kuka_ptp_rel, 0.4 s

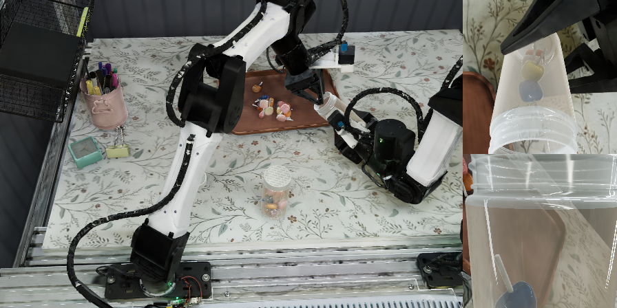R joints 38 108 18 78 21 -40, 345 -113 73, 94 27 -19, 32 -66 68, 53. L joints -33 133 130 -76 34 67, 358 -41 145, -16 -54 -83, -97 24 2, 27. Camera -399 182 861, 64 -3 -77, -4 -100 0

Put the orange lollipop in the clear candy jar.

R: GRIP(12.8)
L: PTP_REL {A1 3.93, A2 -1.92, A3 1.50, A4 -2.62, A5 -0.57, A6 -1.30}
L: GRIP(34.5)
